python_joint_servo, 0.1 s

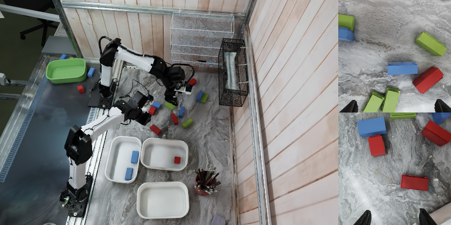R joints 55 114 98 -48 -1 -4, 275 96 139, 23 37 -90, 86 -51 1, 55. L joints -7 106 84 -43 5 4, 445 240 129, 43 -13 -89, -21 -98 4, 87. Camera 451 -510 1233, -4 51 -86, 100 8 0
right.servo_j([0.968, 1.993, 1.717, -0.843, -0.021, -0.065])
right.gripper.move(0.055)
left.servo_j([-0.118, 1.845, 1.474, -0.746, 0.082, 0.066])
left.gripper.move(0.087)

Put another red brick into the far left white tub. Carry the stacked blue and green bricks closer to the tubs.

right.servo_j([1.005, 2.137, 1.905, -0.821, -0.044, -0.091])
right.gripper.move(0.056)
left.servo_j([-0.023, 1.899, 1.542, -0.641, 0.144, 0.222])
left.gripper.move(0.088)
